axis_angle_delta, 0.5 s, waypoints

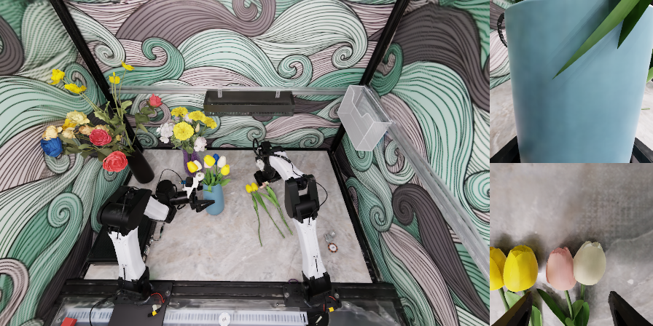R 472 -162 43, 10 5 -99, 40 -92 -1, 72. L 357 88 127, 22 -98 -2, -98 -22 2, 87. Camera -128 -65 886, 66 1 -75, 1 -100 0

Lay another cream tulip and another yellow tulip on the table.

right position: -2.6 2.6 10.3; rotation: 0.60 -0.76 0.25 24.8; gripper: 7.3
left position: 0.1 0.0 0.0; rotation: -0.03 -0.73 0.69 0.5; gripper: 7.0
